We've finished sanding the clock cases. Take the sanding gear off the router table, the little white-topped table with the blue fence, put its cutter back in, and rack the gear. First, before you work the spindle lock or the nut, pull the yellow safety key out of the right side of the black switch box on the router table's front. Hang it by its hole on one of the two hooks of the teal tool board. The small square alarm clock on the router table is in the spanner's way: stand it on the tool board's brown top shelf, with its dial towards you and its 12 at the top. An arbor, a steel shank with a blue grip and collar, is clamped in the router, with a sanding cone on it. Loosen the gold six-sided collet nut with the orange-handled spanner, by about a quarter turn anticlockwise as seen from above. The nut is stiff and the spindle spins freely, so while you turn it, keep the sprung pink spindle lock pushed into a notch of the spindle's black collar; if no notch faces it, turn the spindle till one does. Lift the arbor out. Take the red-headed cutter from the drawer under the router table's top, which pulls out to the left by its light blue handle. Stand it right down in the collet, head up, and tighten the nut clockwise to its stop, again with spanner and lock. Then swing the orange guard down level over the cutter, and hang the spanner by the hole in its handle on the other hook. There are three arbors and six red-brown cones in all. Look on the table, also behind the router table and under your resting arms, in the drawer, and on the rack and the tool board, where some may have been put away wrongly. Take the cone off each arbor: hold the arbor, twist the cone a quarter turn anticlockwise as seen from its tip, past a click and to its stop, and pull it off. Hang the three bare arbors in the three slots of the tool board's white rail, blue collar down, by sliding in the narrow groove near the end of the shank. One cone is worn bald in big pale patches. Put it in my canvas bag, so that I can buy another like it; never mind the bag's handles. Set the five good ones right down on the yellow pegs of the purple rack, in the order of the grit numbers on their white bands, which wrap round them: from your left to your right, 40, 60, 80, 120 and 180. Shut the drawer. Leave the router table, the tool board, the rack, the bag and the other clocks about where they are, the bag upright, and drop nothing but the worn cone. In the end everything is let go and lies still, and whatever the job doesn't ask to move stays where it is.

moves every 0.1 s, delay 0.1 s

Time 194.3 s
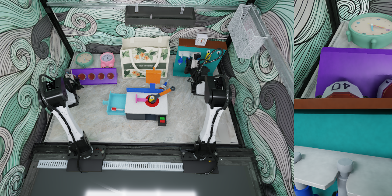C560 R569695440478498597597502522015 L380721418475530592597513522044

L501509502497500499490
L501509502497500499490
L501507502496500499490
L501507501496500499490
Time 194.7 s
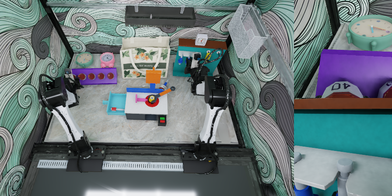C560 R569695440478498597597502522015 L379720419475529592597513522044

L501507501496500499490
L502506502497500499490
L502504502497500499490
L502504502497500499490
L502503502
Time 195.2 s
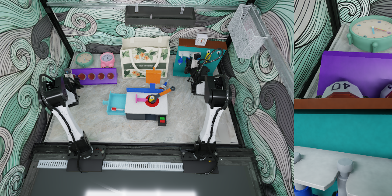C560 R569695440478498597597502522015 L379720419474529592597513523044

L502503502
L503506502497501499490
L503508503497501498490
L503503502495503494490
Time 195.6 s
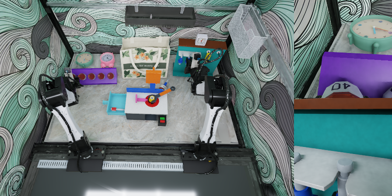C560 R569695440478498597597502522015 L378720420474530592597513523044

L502498501494505490490
L504501499489508486490
L506502496486509483490
L506502496485508483490
